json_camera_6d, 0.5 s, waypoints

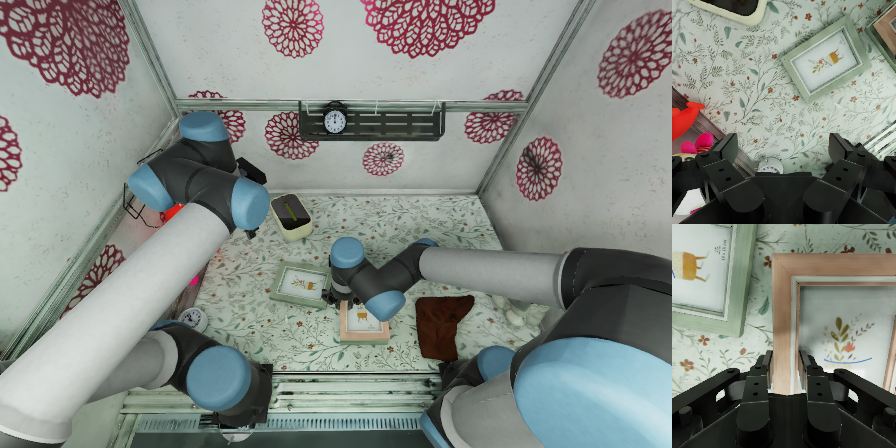R 24 244 840, 0 64 77, 100 0 0, 24. L -248 6 725, -2 64 77, 73 53 -42, 85. Camera 876, 0 -64 -77
{"right": {"position": [0.024, 0.244, 0.840], "rotation": [0.003, -0.771, 0.637, 1.000, 0.003, 0.000], "gripper": 0.024}, "left": {"position": [-0.248, 0.006, 0.725], "rotation": [0.678, -0.556, 0.480, 0.735, 0.533, -0.420], "gripper": 0.085}}

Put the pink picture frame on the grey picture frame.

{"right": {"position": [0.024, 0.255, 0.854], "rotation": [0.002, -0.770, 0.637, 1.000, 0.002, 0.000], "gripper": 0.000}, "left": {"position": [-0.248, 0.006, 0.725], "rotation": [0.678, -0.556, 0.480, 0.735, 0.533, -0.420], "gripper": 0.085}}
